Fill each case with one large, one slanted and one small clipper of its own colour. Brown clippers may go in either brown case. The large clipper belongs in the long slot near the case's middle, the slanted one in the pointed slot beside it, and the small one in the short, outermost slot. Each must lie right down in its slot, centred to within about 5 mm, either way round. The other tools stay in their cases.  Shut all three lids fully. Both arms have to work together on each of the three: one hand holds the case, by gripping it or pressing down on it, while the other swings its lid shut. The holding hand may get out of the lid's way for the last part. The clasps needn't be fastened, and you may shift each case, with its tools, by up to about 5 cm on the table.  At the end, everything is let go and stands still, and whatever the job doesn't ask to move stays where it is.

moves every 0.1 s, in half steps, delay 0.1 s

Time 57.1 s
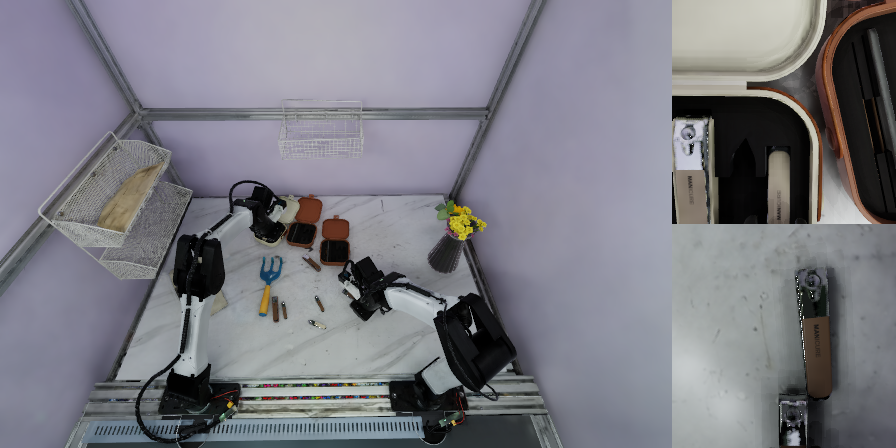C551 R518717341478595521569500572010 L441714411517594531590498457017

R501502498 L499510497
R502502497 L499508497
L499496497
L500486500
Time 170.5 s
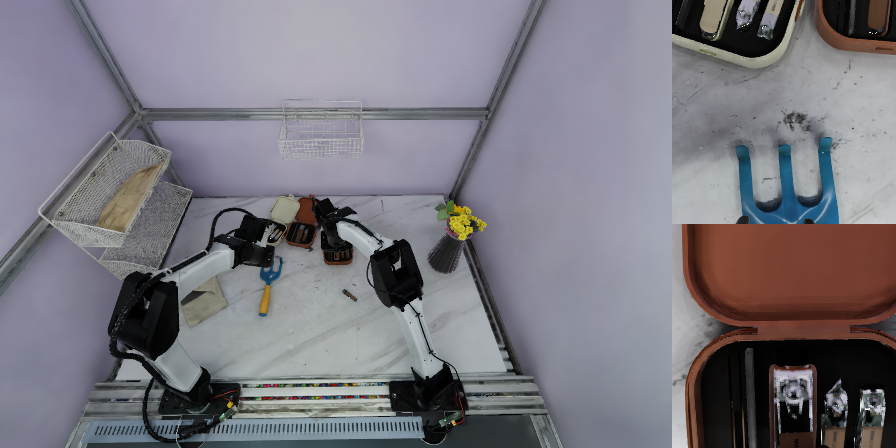C551 R499712394500595531600499503017 L438702379507589546599499486024

R498512503
R498512503
R499512502
R500512500
R501512498
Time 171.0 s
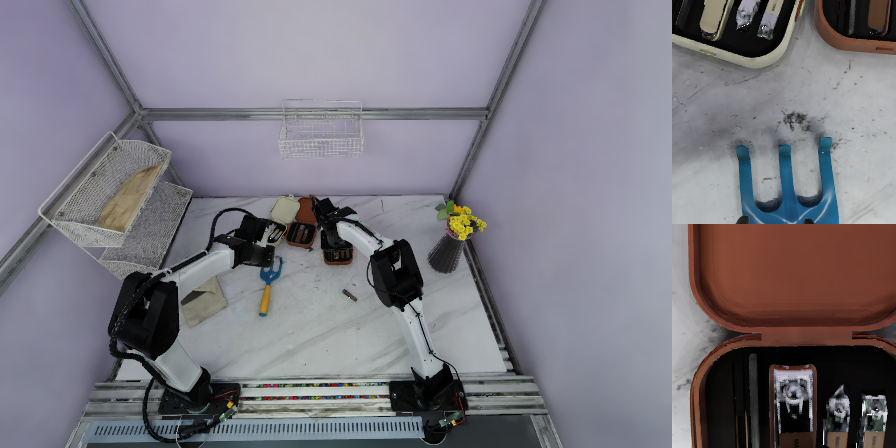C551 R499711395499595532600500503017 L438702379507589546599499486024

R502512497
R502512497
R502512497
R502510497
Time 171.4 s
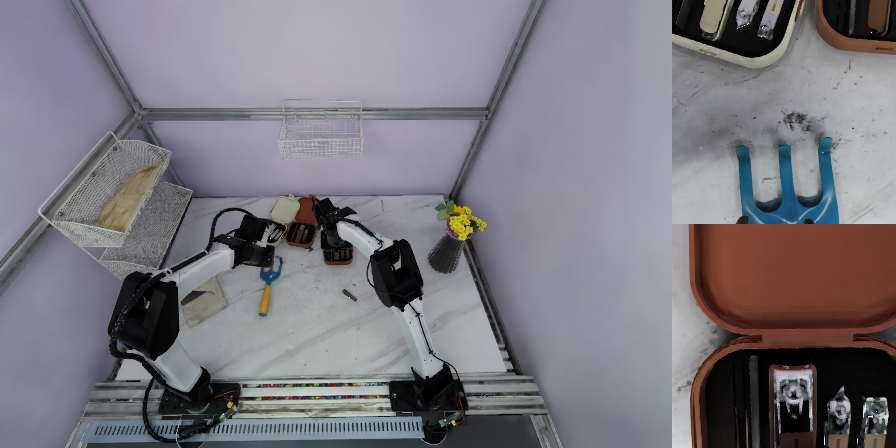C551 R499712395499595532600500503017 L438702379507589546599499486024

R502510497
R502510497
R501508498
R500506500
R500506500
R500504500
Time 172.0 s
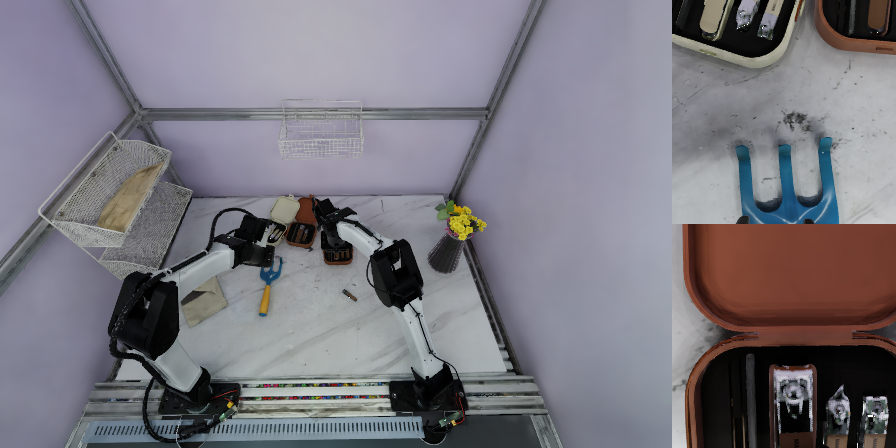C551 R499712395499595532600500503017 L438702379507589546599499486024

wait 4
R500500500
hold
R500504500
R500508500498502499490
R500510500
R501512498
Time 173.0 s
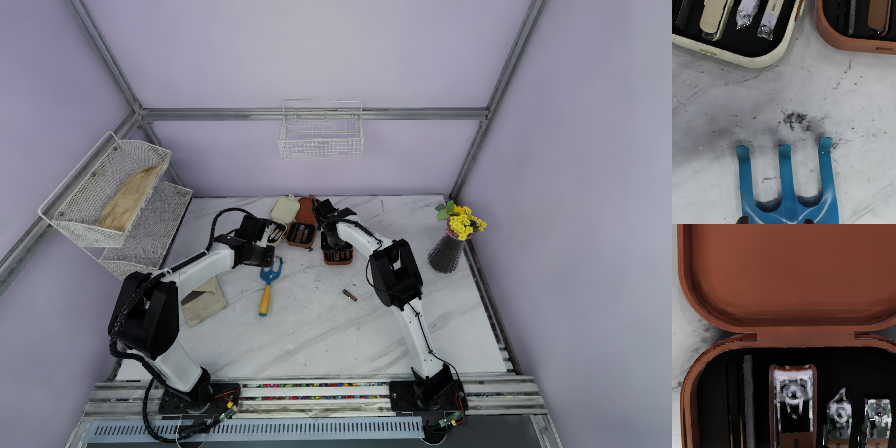C551 R499713395500595531600499503017 L438702379507589546599499486024

R501508498
R500504500
hold
R501504498
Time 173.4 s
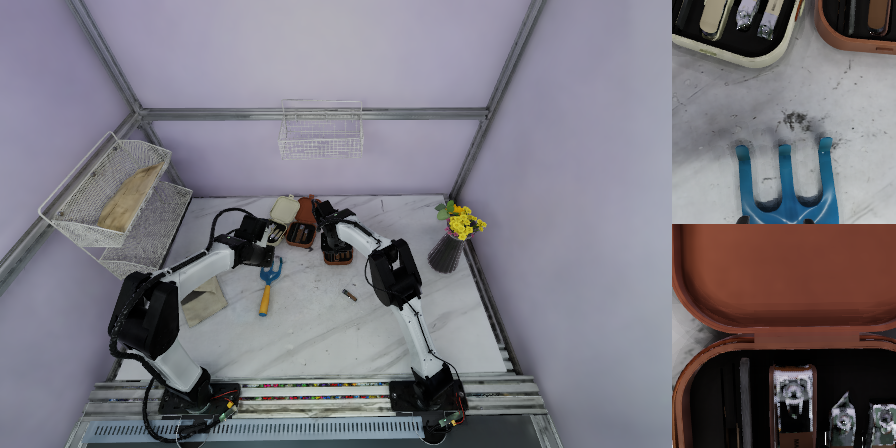C551 R499715395500595530600499503017 L438702379507589546599499486024

R501504498
R499504497
hold
hold
